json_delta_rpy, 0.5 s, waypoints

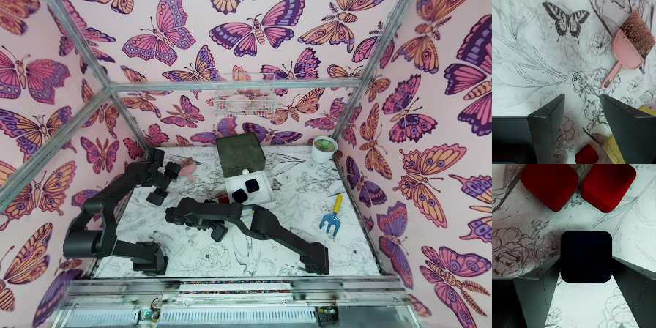R 159 97 34, 25 -25 -93, -65 -76 3, 54. L 307 298 107, 32 -1 -95, 87 -38 30, 45. Camera -133 -50 799, 63 0 -77, -1 -100 -1

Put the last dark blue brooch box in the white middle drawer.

{"right": {"position": {"x": -1.2, "y": -33.5, "z": 151.7}, "rotation": {"roll": 5.7, "pitch": 0.9, "yaw": 28.9}, "grip": 0.15}, "left": {"position": {"x": 0.2, "y": 0.2, "z": 0.1}}}
